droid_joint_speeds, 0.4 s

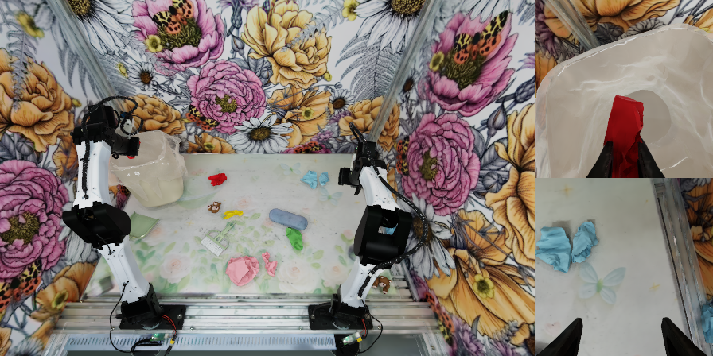R joints -13 105 91 -46 0 -1, 450 -404 156, 48 -11 -87, -20 -98 1, 71. L joints 15 121 140 -70 1 16, 505 436 287, 61 15 -78, 3 -99 -17, 21. Camera -130 -72 878, 64 0 -77, 0 -100 0

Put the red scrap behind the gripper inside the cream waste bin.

[0.00, 0.00, 0.00, 0.00, 0.00, 0.00, 0.25, -0.01, 0.41, 0.07, -0.03, -0.06, 0.53, 1.00]
